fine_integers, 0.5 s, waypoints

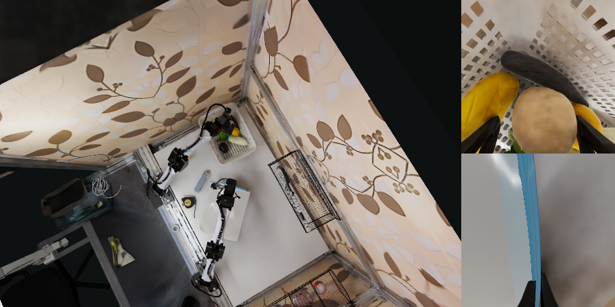R 393 110 16, 23 24 -94, 65 68 33, 5. L 564 460 58, 43 11 -90, 57 -80 17, 83. Camera 421 165 1404, 5 9 -99, 87 -49 0
39294,11050,1634,11093,27621,4711,492,56384,46038,5788,28639,9799,7049,8297

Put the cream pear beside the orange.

38547,10121,1183,11175,27916,3984,0,57507,45842,3658,28596,9831,7064,7802
